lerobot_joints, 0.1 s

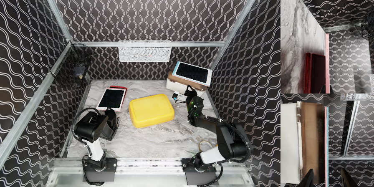R joints 8 87 35 52 14 -90, 443 -279 229, 100 -9 0, 1 0 100, 47. L joints -17 103 16 73 -37 -93, 367 303 85, 91 36 -20, 23 -3 97, 5. Camera -119 58 882, 62 0 -78, 1 -100 0
{"right_j1.pos": 8.1, "right_j2.pos": 86.9, "right_j3.pos": 35.3, "right_j4.pos": 51.6, "right_j5.pos": 13.6, "right_j6.pos": -90.0, "right_grip.pos": 50, "left_j1.pos": -16.8, "left_j2.pos": 103.3, "left_j3.pos": 15.8, "left_j4.pos": 73.0, "left_j5.pos": -36.6, "left_j6.pos": -92.7, "left_grip.pos": 5}

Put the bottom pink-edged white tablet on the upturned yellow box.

{"right_j1.pos": 8.1, "right_j2.pos": 86.9, "right_j3.pos": 35.3, "right_j4.pos": 51.6, "right_j5.pos": 13.6, "right_j6.pos": -90.0, "right_grip.pos": 50, "left_j1.pos": -17.1, "left_j2.pos": 101.8, "left_j3.pos": 16.2, "left_j4.pos": 76.7, "left_j5.pos": -36.9, "left_j6.pos": -92.8, "left_grip.pos": 0}
